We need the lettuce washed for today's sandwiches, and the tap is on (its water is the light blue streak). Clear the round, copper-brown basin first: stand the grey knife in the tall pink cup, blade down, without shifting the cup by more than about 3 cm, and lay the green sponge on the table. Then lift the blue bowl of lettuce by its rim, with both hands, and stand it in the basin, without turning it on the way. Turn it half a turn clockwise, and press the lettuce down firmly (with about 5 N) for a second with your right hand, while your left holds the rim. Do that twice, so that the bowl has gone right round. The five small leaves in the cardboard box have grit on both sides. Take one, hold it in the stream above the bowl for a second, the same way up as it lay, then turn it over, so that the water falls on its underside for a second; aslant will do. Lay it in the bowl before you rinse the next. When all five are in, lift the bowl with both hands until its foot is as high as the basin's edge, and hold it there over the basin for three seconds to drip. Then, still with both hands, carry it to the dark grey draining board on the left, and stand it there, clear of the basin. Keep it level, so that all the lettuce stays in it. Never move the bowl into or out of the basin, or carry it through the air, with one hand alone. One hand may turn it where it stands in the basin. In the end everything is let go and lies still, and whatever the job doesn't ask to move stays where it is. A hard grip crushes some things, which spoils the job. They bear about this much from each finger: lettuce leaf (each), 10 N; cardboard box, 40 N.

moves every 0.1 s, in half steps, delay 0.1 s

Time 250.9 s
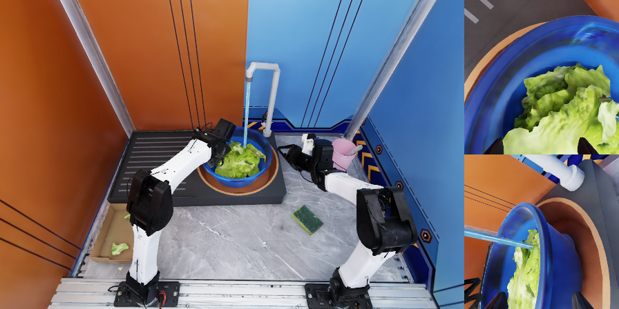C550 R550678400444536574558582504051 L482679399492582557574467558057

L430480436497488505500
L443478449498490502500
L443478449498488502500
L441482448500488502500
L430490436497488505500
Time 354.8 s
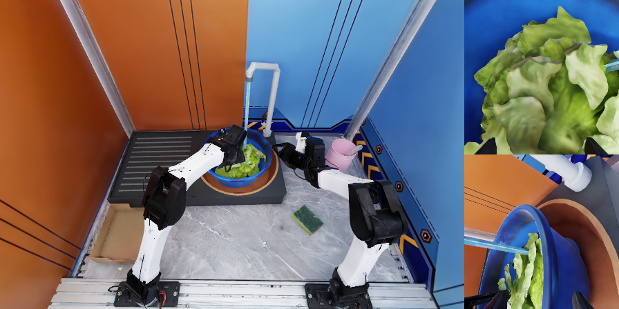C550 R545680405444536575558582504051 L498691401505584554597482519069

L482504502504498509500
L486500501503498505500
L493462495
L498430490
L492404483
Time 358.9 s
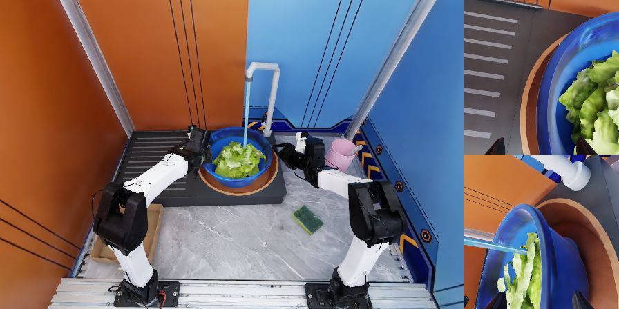C550 R545681405444537574558581503051 L467678398495572570598492515056

R467520546 L502562545
R467502544509500502500 L503554542
R471490543509502504500 L505540542
R480486531509502504494 L506522534506504501494
R488484521507502505494 L505510523504504501494
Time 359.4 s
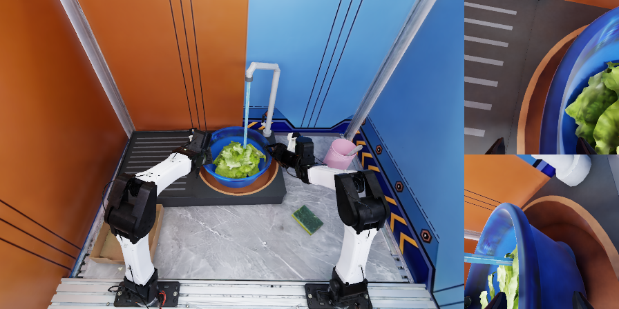C550 R540688412444539573559581502050 L466688404495573568598492516054

R494484512505502505489 L505506513504502501489
R496484509505502505489 L504508509502502502489
R496484509505502505489 L504510507500502502489
R496486509505502503489 L503512505500502502489
R495488507505502503489 L503512503498502502489
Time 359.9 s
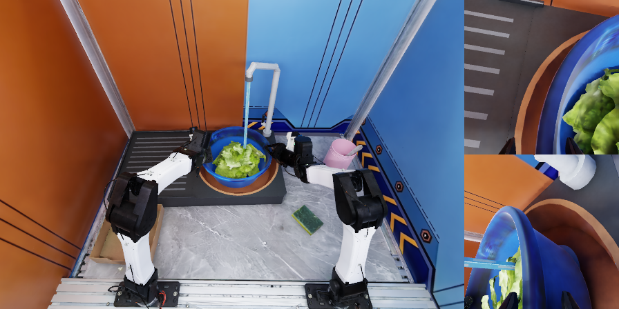C550 R539688413444538574558581503032 L467688406495571570598491516036

R497492505502500502489 L502510502498502502489
R497496503502500502489 L500506500500500500489
R498500500500500500489 L500502500500500500489
R500500500500500500492 L498502498498498502489
R500500498500500500494 L497504497498498502492
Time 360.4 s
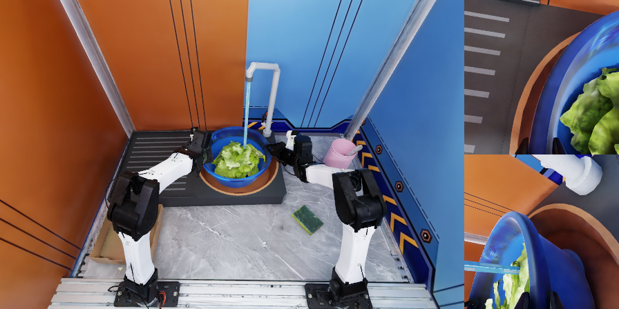C550 R539686414444536575557582504015 L467688407496571570599491514018

R500502500500500500495 L495504497498498502493
R500502498500500500495 L495504497498498502494
R500500500500500500504 L495504497498498502504
R500500500 L497504497
L495504497
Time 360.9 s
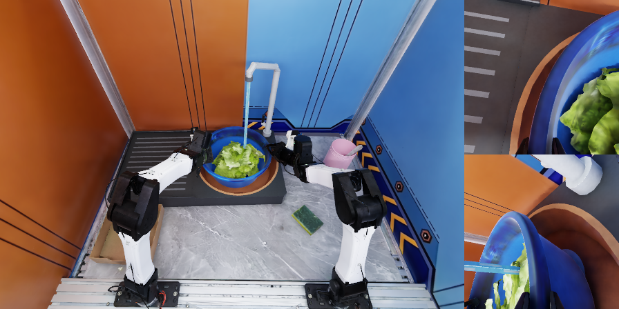C550 R539686414444536575557582504015 L467688407496571570599491514017

R500474498 L497478497
R502448498 L495452497
R502422498 L497426497
R503396497 L498404498
R505374497506502499500 L500388502508498498500
R507364494510502498500 L501382504509498496500
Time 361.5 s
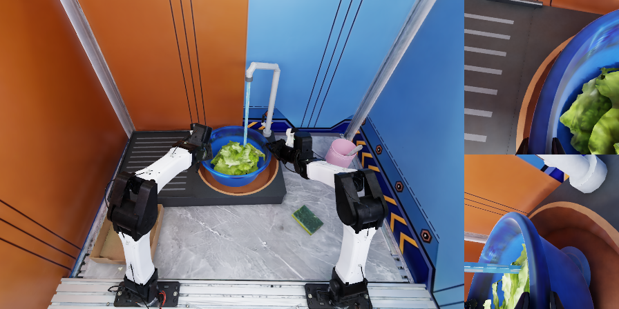C550 R538682415443538573557582501015 L467682406495575566599494515017

R505388493510502498500 L498408502509498496500
R504416491510500498500 L496434499509498496500
R504440491508500498500 L498458498507498496500
R502448491508500498500 L497464497507498496500
R503444493510500500500 L498460500511498495500
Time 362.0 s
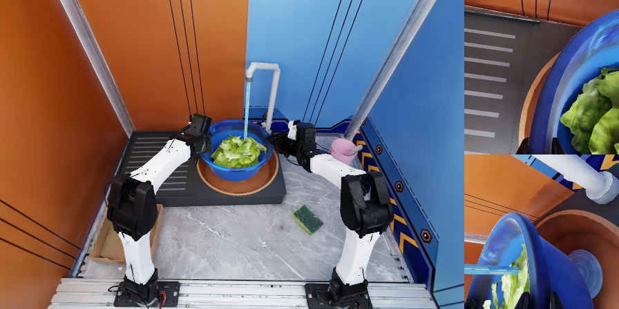C550 R538674415444540573557582499015 L467674406495575566599495514017

R503440497514500499500 L501458504513498495500
R503440497514500499500 L499456506513498495500
R502446500515500501500 L499460506512498497500
R500460502511500502500 L497470507510498498500
R498478502507498503500 L495484505506496499500
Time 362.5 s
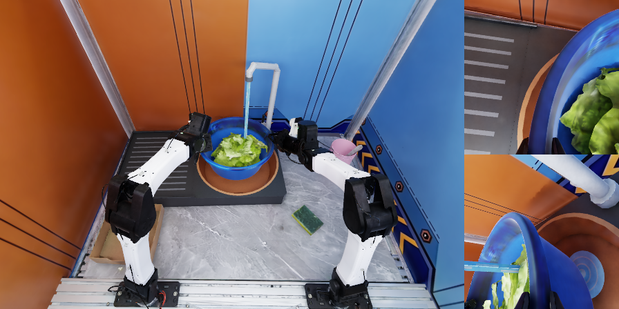C550 R539669414445539574559581501015 L468670406496573568599493513017

R499492504 L495496503
R497498503 L495502503
L494502501
L494502501
L494502501
L494502501
L494502501
L494504501
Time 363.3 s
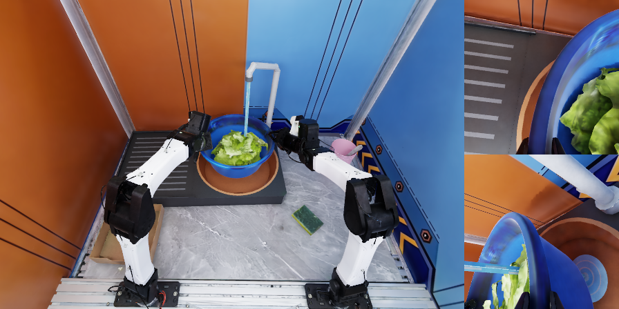C550 R539667414445537575559581503015 L468669406497572570599492513017

L496504501
R496502499 L496504501
R496502499 L496504501
R498504498 L496504499
R498504498 L496504501
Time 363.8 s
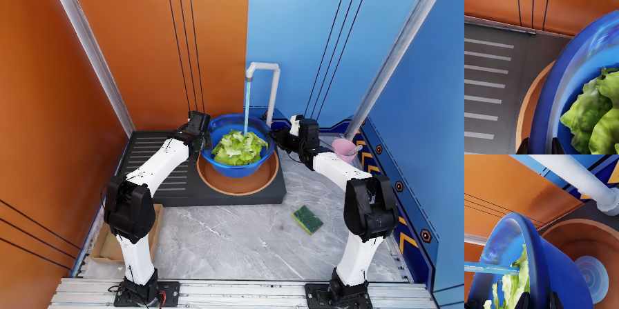C550 R539666414445536575558581504015 L468669406497572570599491514017

R498504498 L496504501
R498506498 L496504501
R498506498 L496504501
R498506498 L496504501
R498506498 L496504501
R498506498 L496504501
R498506498 L496504501
R500504498 L496504501
L496504501
R500504498 L496502501
R500504498 L496502501
L496502501
hold
L496504501
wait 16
R470502496 L469500497
R441500491 L439500493
R445498492 L443498492
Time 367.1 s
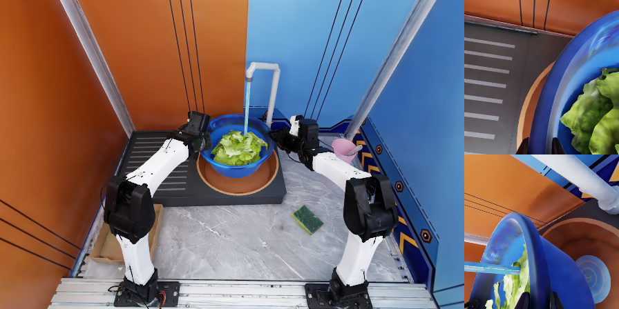C550 R538667414445536575558582503015 L466670406496572569599492514017

R435488492 L432486489
R431478495506502499500 L430478491
R434476496508502498500 L432478491505500497500
R425474496508502498500 L424476490506500499500
R426474498508504498500 L424476492507500496500
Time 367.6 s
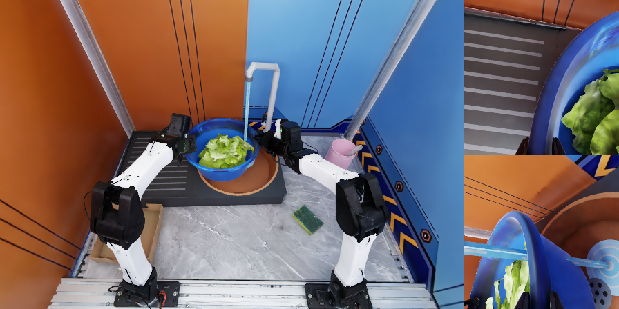C550 R523669411443539573557582501015 L451671404495574567599494515017

R433474501510504498500 L433478495507500496500
R428474500510504498500 L427476494507502496500
R428472500510504498500 L427476494507502496500
R434472500510504498500 L434476496509502496500
R431472501512504497500 L431474495509502496500
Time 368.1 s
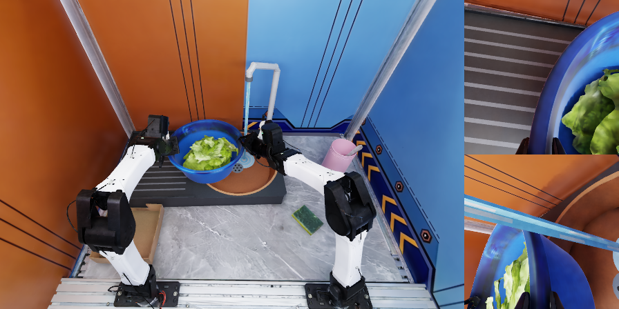C550 R507669409443539572557582500015 L435671401494574566599494515017

R430470499512506497500 L429472495509502496500
R437470504512506497500 L436472498509502496500
R433470503512506497500 L432472497512502497500
R431472501512506497500 L429472495510502498500
R437472502512506497500 L438474496510502498500
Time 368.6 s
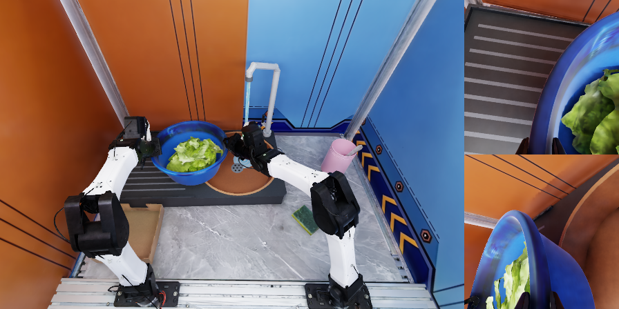C550 R491669407442540572557582501015 L420670399494575566599494516018

R434472500512506497500 L434472496512504497500
R433470501512508497500 L432470497512504497500
R439470501512508497500 L438470500512504497500
R437472502512508497500 L434470500512506497500
R435472502512508497500 L435470504510506498500
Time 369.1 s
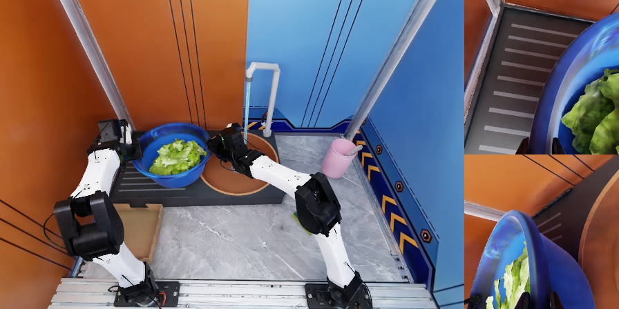C550 R475669405441539571557582501015 L403671396493575566598494517018

R444470506512510497500 L443468509512506497500
R444474506512512497500 L441470513512508497500
R450476507511512495500 L448476514512508497500
R455476508511512495500 L453474517512510497500
R472476510511512495500 L469474519512510497500
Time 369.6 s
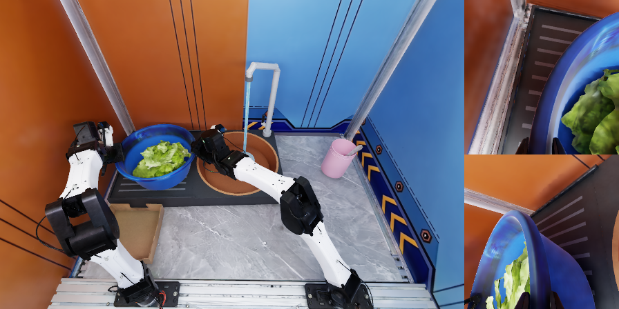C550 R459669403440539570557582502015 L388670393492575566598494519018

R486482511511512495500 L482480520512510497500
R493486514512512497500 L491486523512510497500
R495490515514512497500 L493488524514510499500
R496492517514512497500 L494488526514510499500
R502498518512512497500 L500494527512510499500
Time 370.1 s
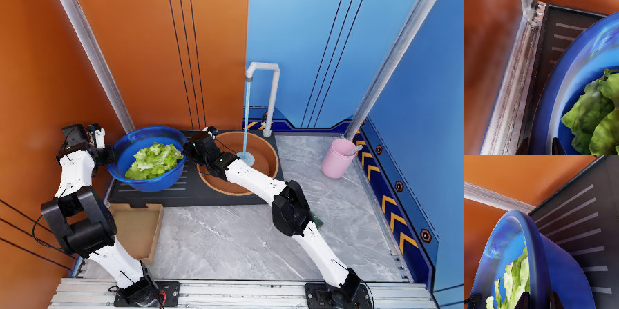C550 R453670401440539570557582502015 L382671392493575565598493519018

R508502519511512495500 L506500527512510497500
R513506520511512495500 L510504526512508497500
R513512520511512495500 L510510526512508497500
R513514520509512496500 L510512524510508498500
R512514518509512496500 L511508522508508498500
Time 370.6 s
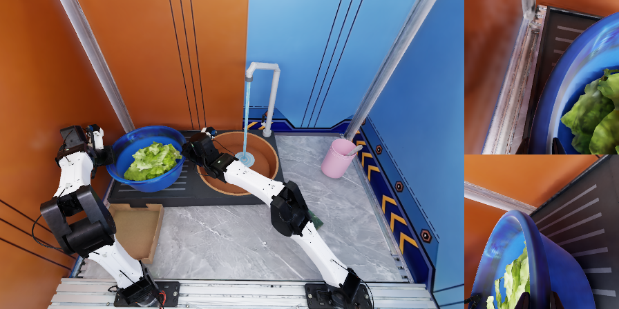C550 R452671401441538571557582503015 L381672393493574567598493518018

R514512517507510496500 L511508520506508499500
R514512517507510496500 L513506520506508499500
R514512515507510494500 L512506518506508499500
R514512515507510494500 L512508518505508497500
R513510513505510495500 L514506517503508497500
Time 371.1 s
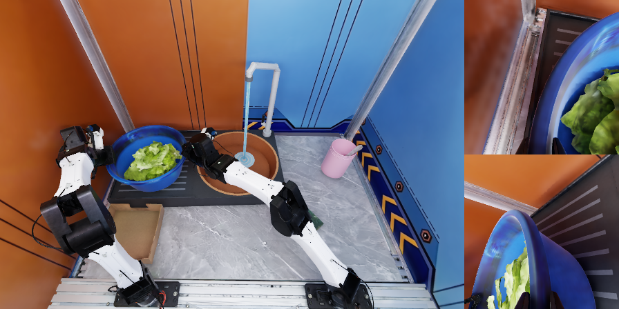C550 R452671402440536572556583504015 L380672393493573568598493517018

R513510513505510495500 L514506515503506497500
R513510511503508493500 L512504510502506498500
R510508510501506496500 L512504506
R510508508501506496500 L511502504
R507508505501504496500 L511502502
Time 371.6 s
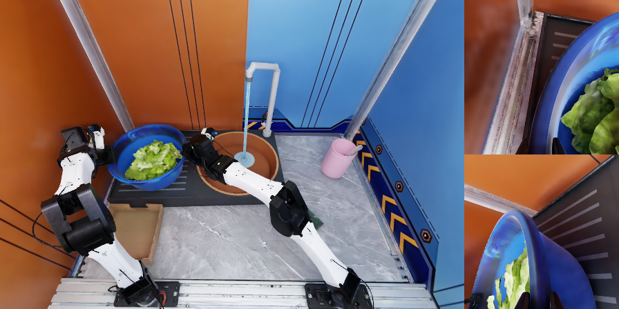C550 R452671402442535573556582505015 L380673395495571570598492516018

R507508505 L510502500
R507508505 L510500500
R507508505 L510502500
R505508503 L510500500
R504508501 L508500498
R504508501 L508502498
R502508502 L505502497
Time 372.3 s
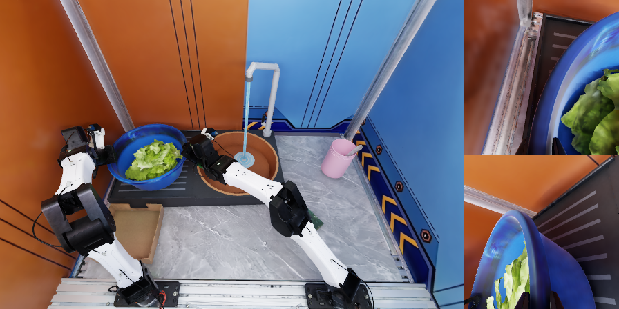C550 R452671403443535574557582505015 L381673395495571570599492515018

R502506500 L505502497
R502506500 L505502497
R502506500 L505500497
R502506500 L505502497
R502506500 L503502497
R502506500 L503502497
R502506500 L503502497
R502506500 L503502497
R502506500 L503502497
R502506500498500498540 L503502497500500498540
R502506500498500498540 L503500497500500498540
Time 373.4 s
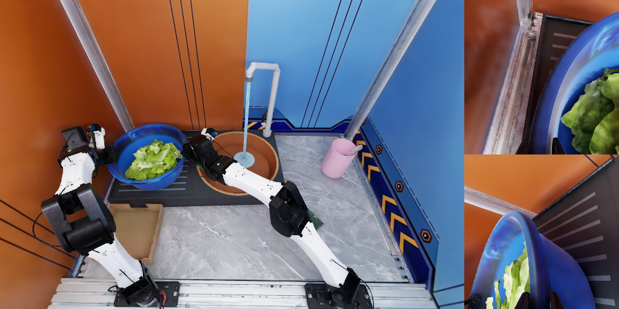C550 R453671403444535575558581506023 L380673395494572570598493516025

R497504497495498503540 L506496501502502498540
R492500494494496508519 L512490508507506496517
R490500494494496508511 L510488510507506496509
R490498494494496508500 L510488510507506496500
R491498496495496507500 L508486510508506498500
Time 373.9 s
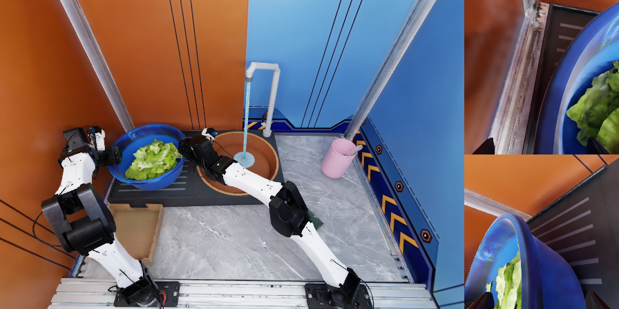C550 R453672403446536576560580505072 L380675394493574567598494518072

R493496497497498507500 L507486511508504498500
R496494499 L502488508506502501500
R510480481 L502472491
R527464463 L501458475
R543438443 L503438460
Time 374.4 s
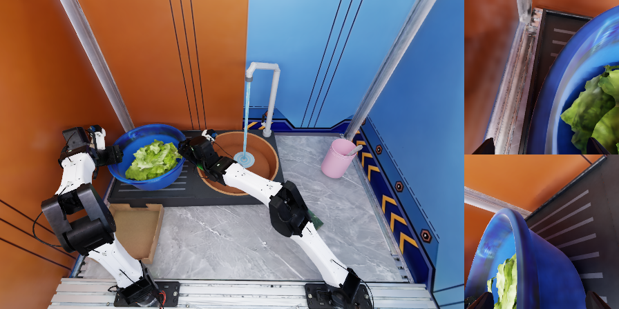C550 R454676401445539574560580502072 L381674395495572569598492515072

R547380434508500508500 L505420450
R546352432510500510500 L501394442
R544350433512500510500 L503380440
R527392449510500506500 L505398448
R515442466507500503500 L508428455
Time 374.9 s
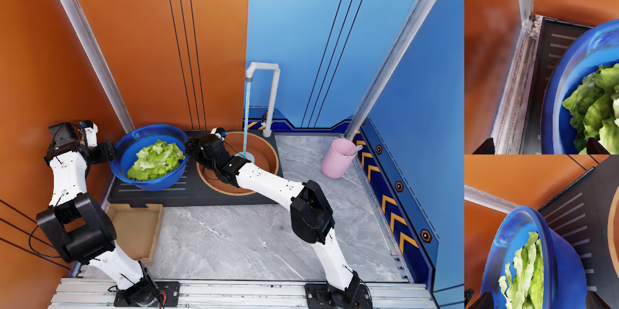C550 R463660392444537574558581503072 L381661388494571570598492516072

R507480484 L511458465
R506500490 L508470472
R504492491 L504468474
R504488491 L501462477
R502486491 L501460477
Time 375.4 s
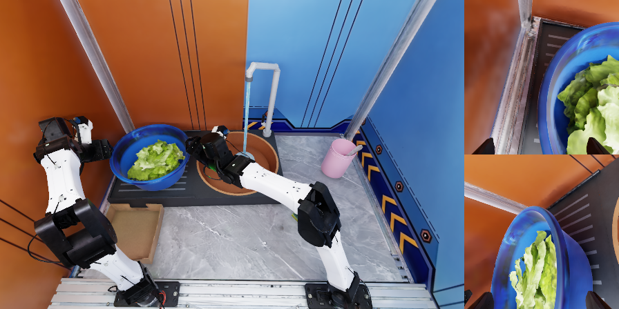C550 R464657389443537574558582504072 L382655384496572569598491515072

R502482491 L501460477
R503478495 L500464480
R503480497 L500468484
R504486501 L501468485
R502496502 L501468485
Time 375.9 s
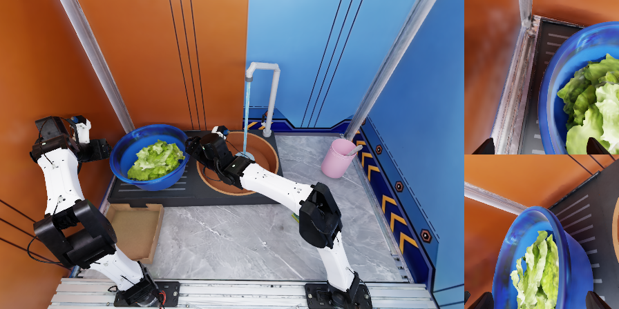C550 R464656388444536575558582504072 L382654383496573568598491515072

L501470487
R500504502 L501470487
R498504502 L499472488
R500504502 L500480492
L499492496
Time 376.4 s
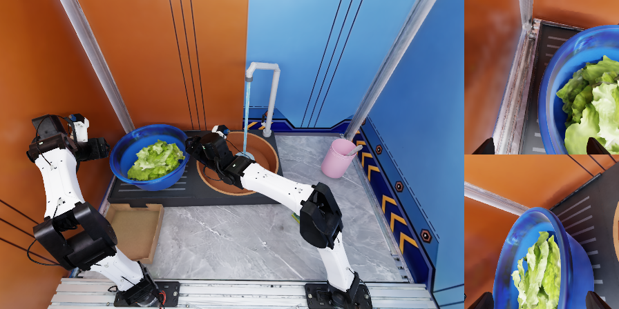C550 R464655388444535575558581505072 L382650382495572570599492515072

hold
L498508500
L498506502
L498506502
L498506502
L498506502
L498506502
L498506502
L498506502
L498506502
L498506502
L498504502
L498504502
L498504502
L498504502
hold
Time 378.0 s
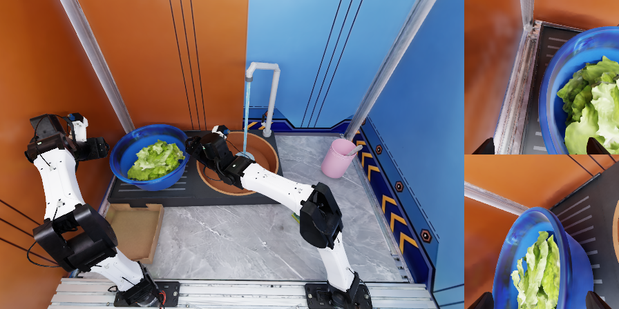C550 R464655388444535575558581505072 L382649381494572570599493515072

hold
hold
hold
hold
hold
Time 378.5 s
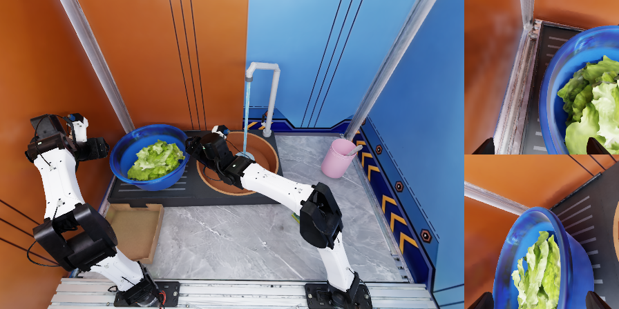C550 R464655388444535575558582505072 L382650381495572569598492516072

done
